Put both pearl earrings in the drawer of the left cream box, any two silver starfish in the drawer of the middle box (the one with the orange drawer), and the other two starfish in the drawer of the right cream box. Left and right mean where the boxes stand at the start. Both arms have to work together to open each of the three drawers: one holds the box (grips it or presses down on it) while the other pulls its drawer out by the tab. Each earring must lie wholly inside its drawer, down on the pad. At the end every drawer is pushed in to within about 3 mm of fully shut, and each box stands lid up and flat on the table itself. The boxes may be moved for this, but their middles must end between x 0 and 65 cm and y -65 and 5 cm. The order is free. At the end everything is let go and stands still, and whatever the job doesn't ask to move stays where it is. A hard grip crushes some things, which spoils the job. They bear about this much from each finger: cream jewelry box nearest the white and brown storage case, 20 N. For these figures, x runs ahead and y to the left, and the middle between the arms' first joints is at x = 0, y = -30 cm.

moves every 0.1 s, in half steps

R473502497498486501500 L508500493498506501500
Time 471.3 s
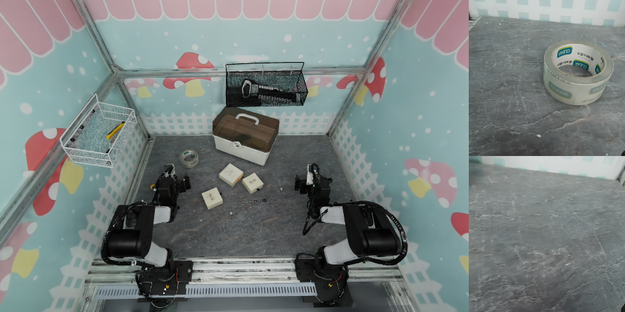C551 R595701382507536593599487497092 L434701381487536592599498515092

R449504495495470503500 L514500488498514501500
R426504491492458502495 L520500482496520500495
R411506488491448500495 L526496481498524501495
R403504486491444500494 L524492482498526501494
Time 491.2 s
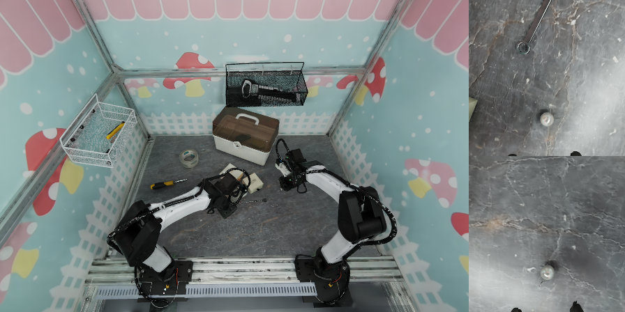C551 R566707371485595527590501544027 L501707341525595519555503416030

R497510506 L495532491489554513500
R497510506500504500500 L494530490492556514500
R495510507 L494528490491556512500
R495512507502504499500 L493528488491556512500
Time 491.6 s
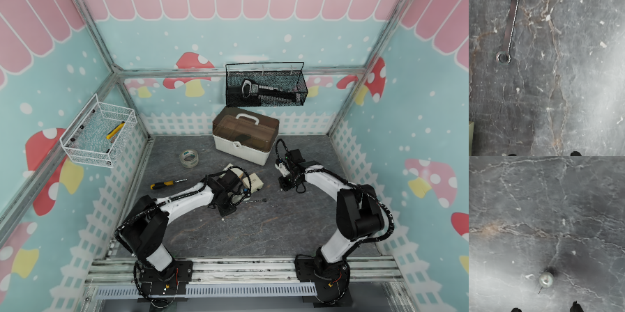C551 R566709372486595527590501543027 L502708342526596512531504405030

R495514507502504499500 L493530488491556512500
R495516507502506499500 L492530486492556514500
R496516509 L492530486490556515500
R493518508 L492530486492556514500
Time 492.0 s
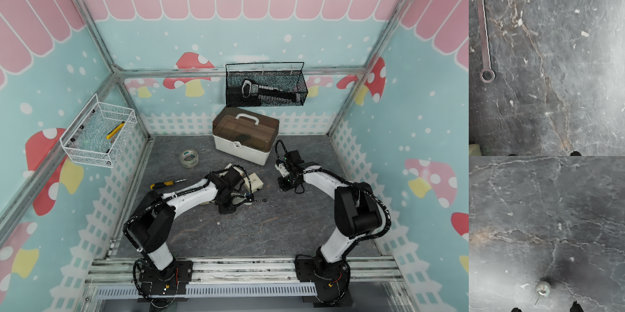C551 R566712373487595528592501540027 L503710342524597506505505400030

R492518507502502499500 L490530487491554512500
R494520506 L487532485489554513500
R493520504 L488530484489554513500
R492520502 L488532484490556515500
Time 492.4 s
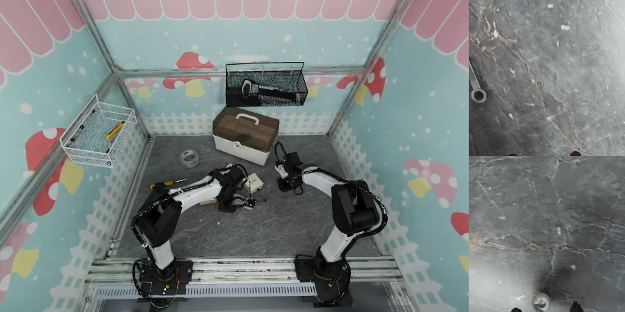C551 R566716374487595528592501539027 L504711343521598501479506402030

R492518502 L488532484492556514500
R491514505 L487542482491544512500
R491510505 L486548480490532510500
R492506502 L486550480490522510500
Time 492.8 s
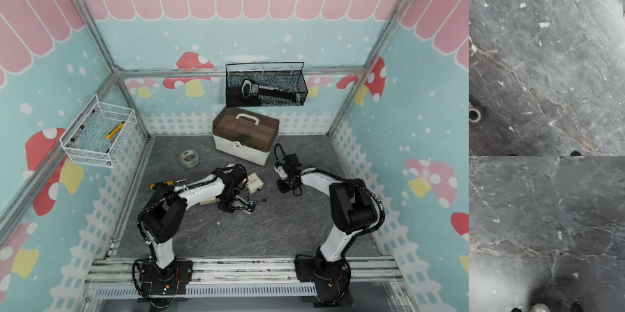C551 R566718374487595528592501538027 L504714343519598498461506408030

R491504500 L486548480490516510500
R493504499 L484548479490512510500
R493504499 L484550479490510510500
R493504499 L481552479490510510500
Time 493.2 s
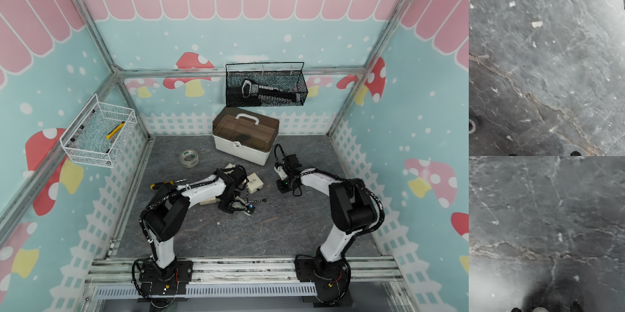C551 R566719374487595528592501538027 L505716344518598497456506411030

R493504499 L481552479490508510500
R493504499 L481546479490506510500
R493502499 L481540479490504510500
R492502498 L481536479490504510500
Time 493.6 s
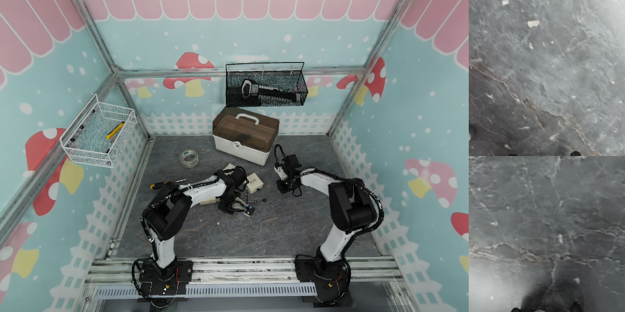C551 R566719374487595529592501538027 L505718344518598497454506411030

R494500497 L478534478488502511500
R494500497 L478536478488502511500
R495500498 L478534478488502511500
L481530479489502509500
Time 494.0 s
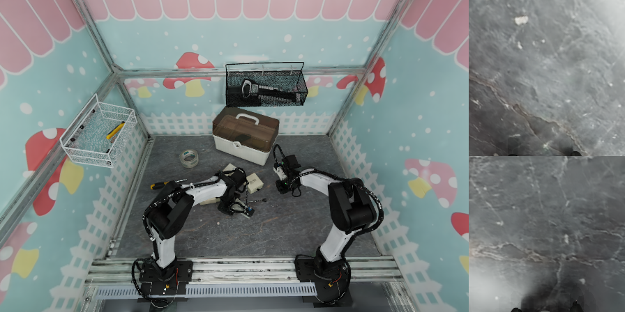C551 R565719374487595528592501539027 L504721343516599495453503412030

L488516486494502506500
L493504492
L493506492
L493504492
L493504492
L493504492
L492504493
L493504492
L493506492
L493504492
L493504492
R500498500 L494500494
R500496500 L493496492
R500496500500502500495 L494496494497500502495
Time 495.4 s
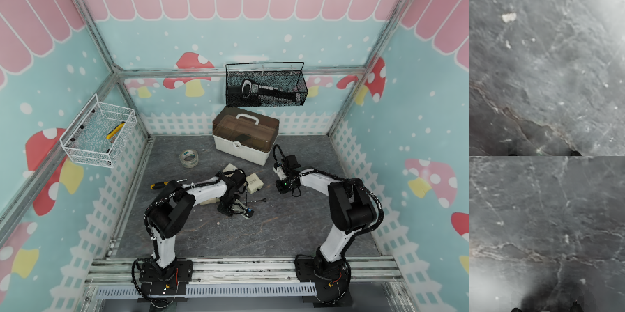C551 R565719374488595528592500539027 L503722342516599494452502412029

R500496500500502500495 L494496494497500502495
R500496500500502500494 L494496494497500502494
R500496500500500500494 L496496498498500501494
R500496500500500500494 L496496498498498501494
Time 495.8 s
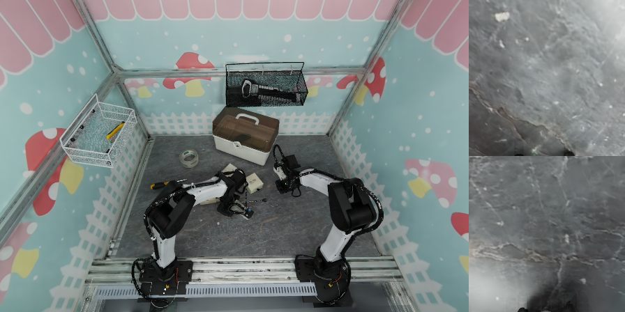C551 R565719374488595528592501538018 L503722342515599493452501412021

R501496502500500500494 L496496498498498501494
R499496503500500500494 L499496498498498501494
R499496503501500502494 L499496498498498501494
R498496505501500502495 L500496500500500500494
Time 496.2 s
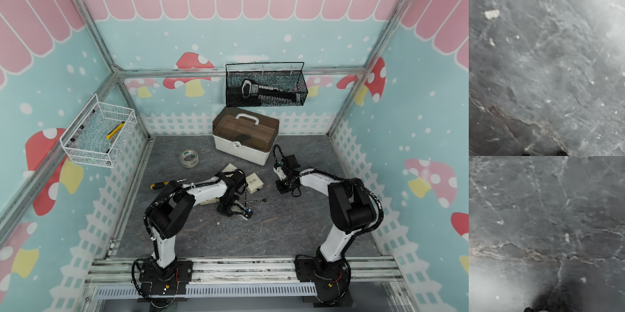C551 R565719374488595528592501538012 L502722341514599492452499412013

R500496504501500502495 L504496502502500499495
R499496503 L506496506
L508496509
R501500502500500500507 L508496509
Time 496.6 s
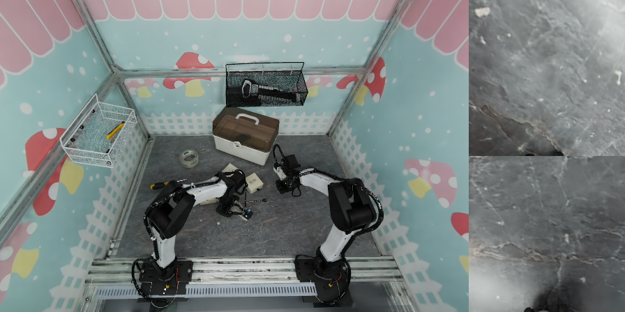C551 R565719374488595528592501538012 L502722340513599491452498412009

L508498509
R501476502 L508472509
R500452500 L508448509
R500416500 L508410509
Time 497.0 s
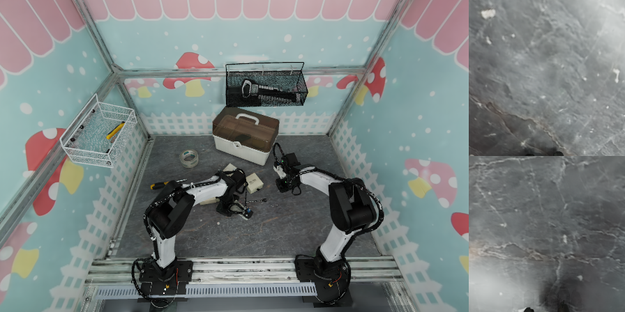C551 R565717374488595527592501538012 L502720340513599491452498412009

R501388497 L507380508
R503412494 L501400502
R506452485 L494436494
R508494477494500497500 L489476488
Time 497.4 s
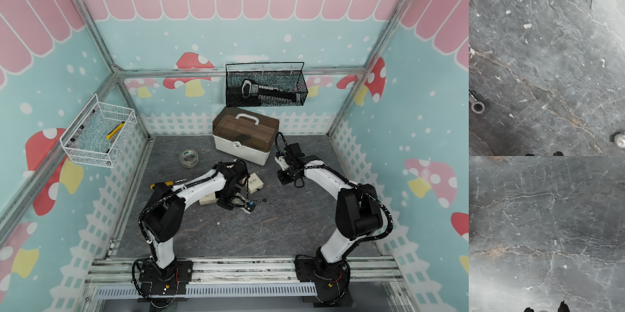C551 R564702377487594531592500538012 L504707342515599493452501412009

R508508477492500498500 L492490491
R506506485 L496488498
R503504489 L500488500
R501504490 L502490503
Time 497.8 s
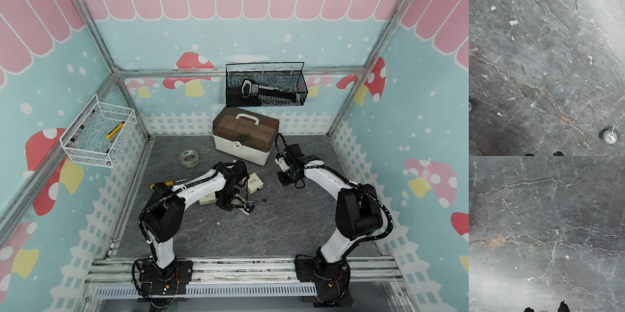C551 R565703375487595529592501538012 L502707341513599491452498412009

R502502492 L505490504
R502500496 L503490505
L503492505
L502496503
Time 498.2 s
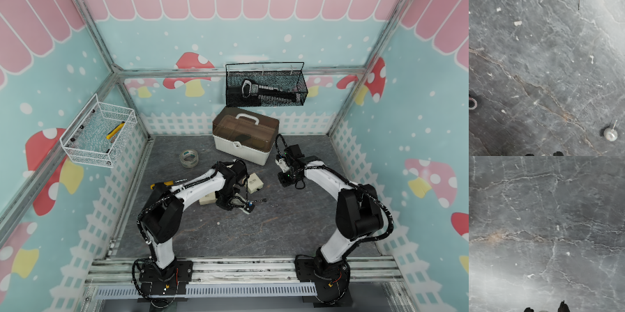C551 R565703374488595528592501538012 L503705341514599492452500412009

hold
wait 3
L479510484500500500509
L455518466500502500509
L455518466500504500505
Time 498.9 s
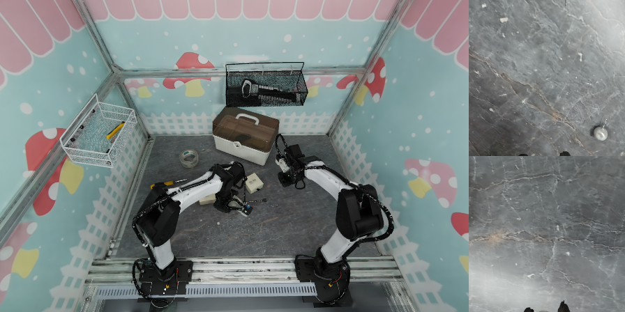C551 R565703374488595528592501538012 L499706338514599492452500412017

L454528464500508500516
L455542466502512499516
L447558454498514501509
L459562464500514500500
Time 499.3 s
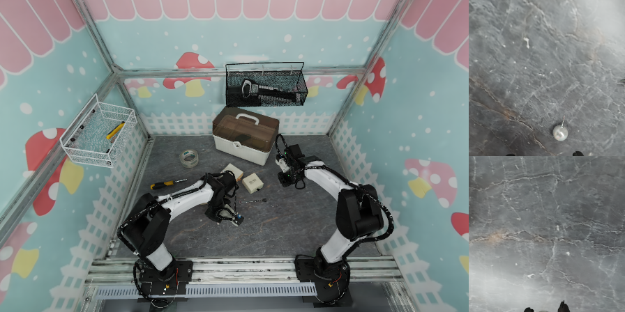C551 R565703374488595528592501538012 L491711330513599491448499414033

L478562482501512497500
L492556498502508496500
L498548504502506496500
L500538504
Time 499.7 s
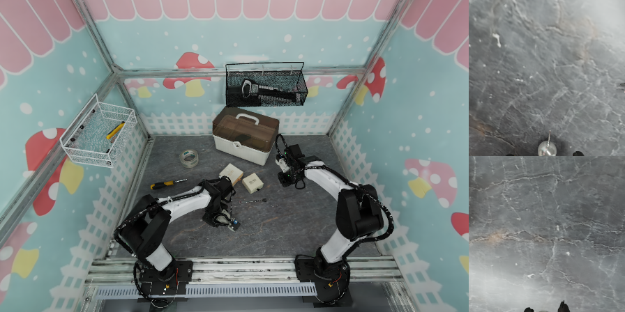C551 R565703374488595528592501538012 L490717329514599492446501416033

L498534501
L495532496
L492532493495502503500
L490530490493502504495
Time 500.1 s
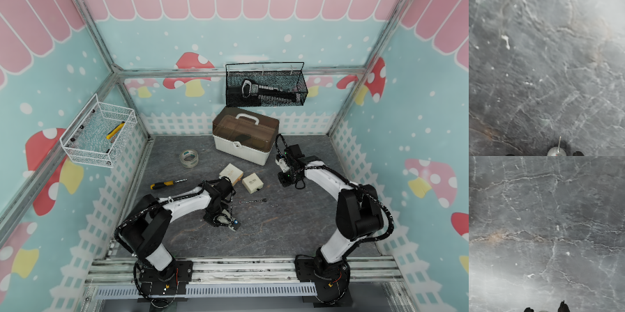C551 R565703374488595528592501538012 L491718330516599494445504416032

L490526490493502504495
L490526490493502504494
L490526490493502504494
L489526488491502505494
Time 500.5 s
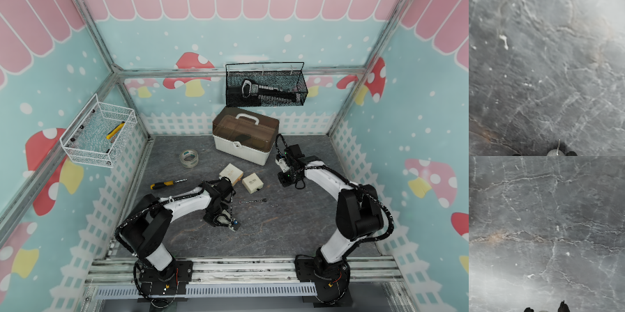C551 R565703374487595528592501538012 L490719330515599494445503416024

L490522490493502504494
L494512494497500502494
L499502498500500500494
L502500499500500500494
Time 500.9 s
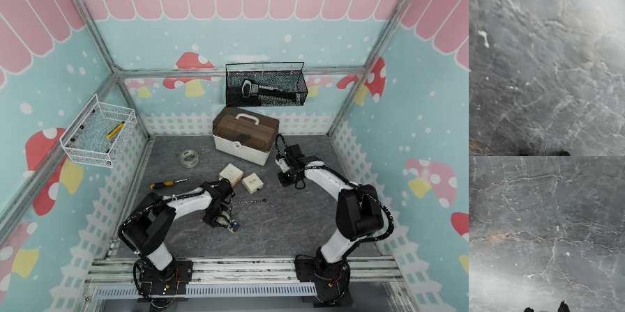C551 R565703374487595528592501538012 L489722329514599492445501417017

L501500497498500501494
L501500497498500501494
L500500496498500501495
L498500497
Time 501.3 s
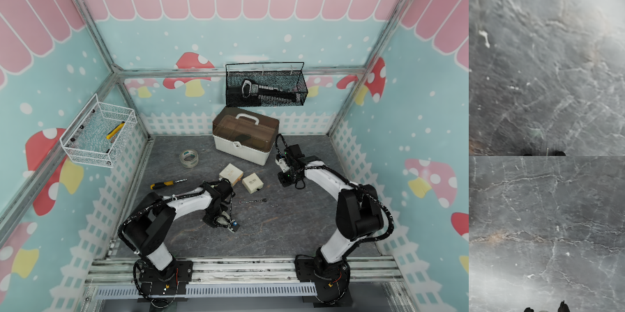C551 R565703374487595528592501538012 L489722329514599492445501417012

L499500498
L499500498
L501474497498500501507
L499450498
L502410499
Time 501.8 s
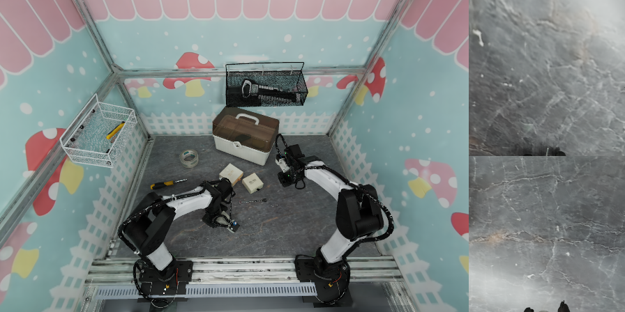C551 R565703374487595528592501538012 L489720328512599490445498417012

L505380504
L503400501
L496438493
L489478485
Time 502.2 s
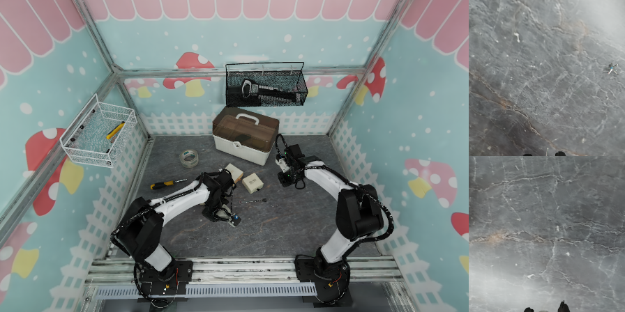C551 R565703374487595528592501538012 L490707330513599491445500417012

L492488491
L499488498
L501488502
L504488502
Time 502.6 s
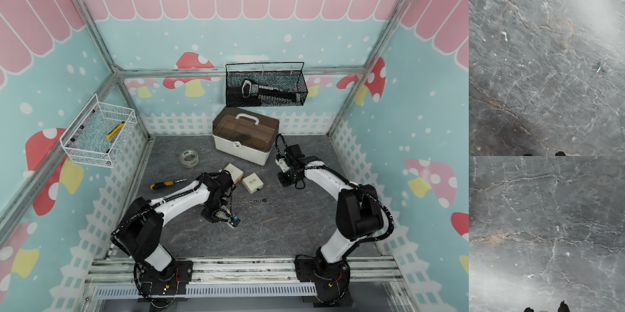C551 R565703374487595528592501538012 L489707328512599489445498417012

L505488504
L505490504
L505492504
L505496504
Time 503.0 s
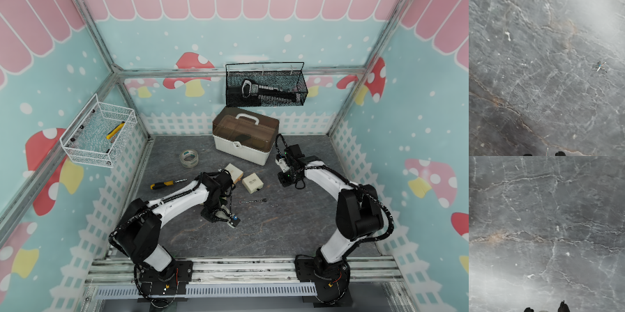C551 R565703374487595528592501538012 L489706329513599491445499417012

L502498503
hold
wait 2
R487500493500494500500 L500502528502490499500
R473500490500488500500 L499504556502480499500
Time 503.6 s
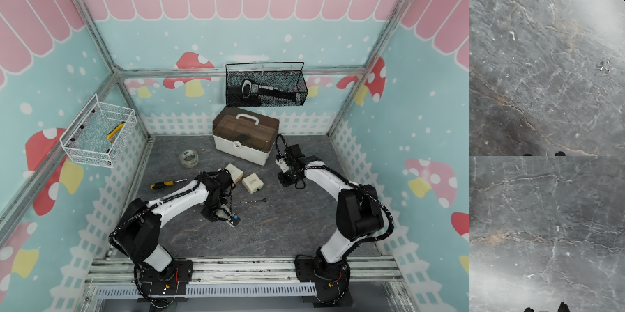C551 R565703374487595528592501539012 L489705331514599492446501416012

R463500484500482500500 L498508582501472502500
R454500480500480500500 L497518592498466505500
R455500482500480500500 L495524585497468506500
R455498482501480502500 L493522585498466505500
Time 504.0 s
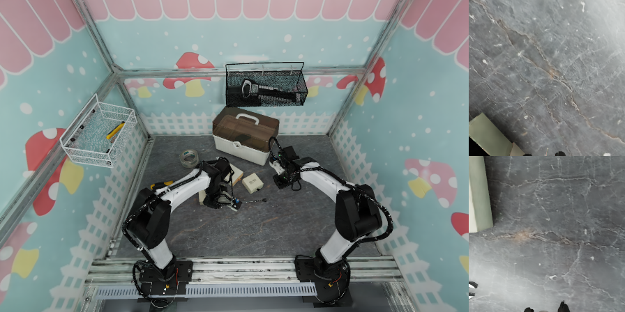C551 R559704372486595527588500548012 L490705344515599495460501409012

R455498482501480502500 L492522587498466505500
R456498483501480502500 L490522584499466507500
R449498478502476503500 L489534582498466508500
R442498478500474504500 L486544577498466508500
